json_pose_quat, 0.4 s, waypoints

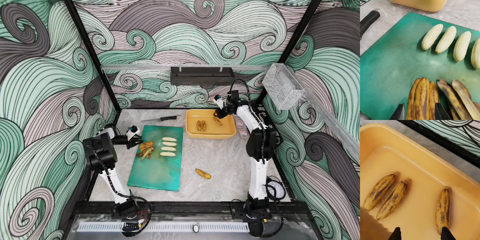R 562 -199 148, 50 36 -79, 56 -83 -2, 40. L 387 314 85, 34 -79 -51, -92 -40 0, 30. Camera -134 62 892, 65 0 -76, 0 -100 0
{"right": {"position": [0.562, -0.199, 0.148], "rotation": [0.104, -0.905, -0.275, -0.307], "gripper": 0.040}, "left": {"position": [0.387, 0.314, 0.085], "rotation": [0.274, 0.725, -0.477, 0.415], "gripper": 0.030}}

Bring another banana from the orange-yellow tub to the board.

{"right": {"position": [0.588, -0.233, 0.109], "rotation": [0.080, -0.924, -0.228, -0.297]}, "left": {"position": [0.388, 0.314, 0.085], "rotation": [0.273, 0.725, -0.477, 0.415], "gripper": 0.031}}
